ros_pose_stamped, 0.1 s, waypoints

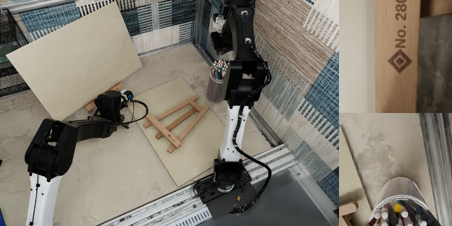R 394 -484 234, 30 -7 -95, -20 -98 1, 12. L 510 -8 53, 93 6 -36, -35 -14 -93, 23. Camera -209 -4 863, 54 -24 -81, -40 -92 0
right_pose: {position: {x: 0.3940, y: -0.4842, z: 0.2345}, orientation: {x: 0.983, y: -0.101, z: 0.153, w: 0.019}}
right_gripper: {position: 0.0121}
left_pose: {position: {x: 0.5103, y: -0.0082, z: 0.0532}, orientation: {x: -0.634, y: 0.526, z: -0.411, w: 0.391}}
left_gripper: {position: 0.0229}

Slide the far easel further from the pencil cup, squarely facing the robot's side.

right_pose: {position: {x: 0.4117, y: -0.4861, z: 0.2146}, orientation: {x: 0.992, y: -0.018, z: 0.127, w: -0.011}}
right_gripper: {position: 0.0116}
left_pose: {position: {x: 0.4898, y: 0.0281, z: 0.0523}, orientation: {x: -0.599, y: 0.569, z: -0.430, w: 0.363}}
left_gripper: {position: 0.0073}
